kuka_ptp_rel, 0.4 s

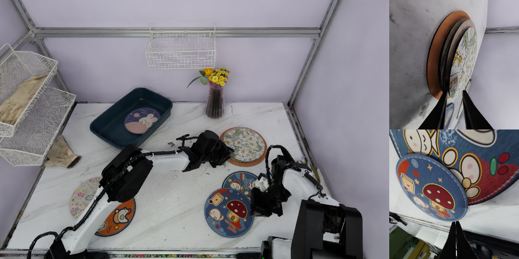R joints -11 75 37 -63 -20 -1, 151 -270 50, -10 37 -92, -22 -92 -34, 0. L joints -50 144 103 8 9 -84, 405 -216 37, 41 -74 -54, 27 -47 84, 25. Camera -129 -74 824, 64 1 -76, 0 -100 0

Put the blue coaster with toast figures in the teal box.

L: PTP_REL {A1 0.33, A2 -4.24, A3 -5.50, A4 -1.65, A5 0.12, A6 0.10}
L: GRIP(25.2)
